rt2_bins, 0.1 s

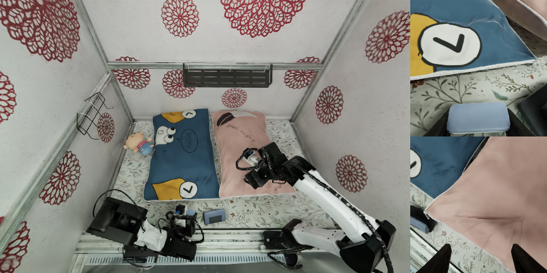R 221 -149 202, 35 30 -89, 64 -77 0, 71. L 110 133 20, 82 -35 -44, -30 -93 19, 60. Camera -127 64 892, 64 -1 -77, -1 -100 1

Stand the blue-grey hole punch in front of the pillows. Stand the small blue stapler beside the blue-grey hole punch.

0 128 128 128 128 128 128 58 128 128 127 127 128 129 105
